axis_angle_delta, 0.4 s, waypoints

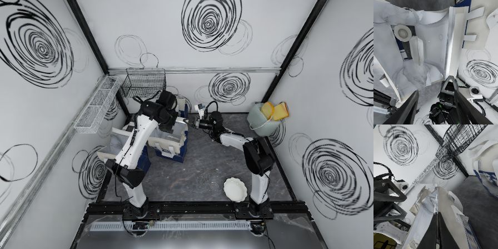R 429 66 280, 23 97 3, 69 -14 -71, 3. L 358 132 333, 45 -20 -87, 83 -27 49, 62. Camera -121 60 900, 64 0 -77, -1 -100 0

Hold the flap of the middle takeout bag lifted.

right position: 0.9 -0.5 -0.6; rotation: -0.02 1.00 -0.02 3.8; gripper: 0.0
left rotation: -0.58 0.36 -0.73 0.1; gripper: 6.2
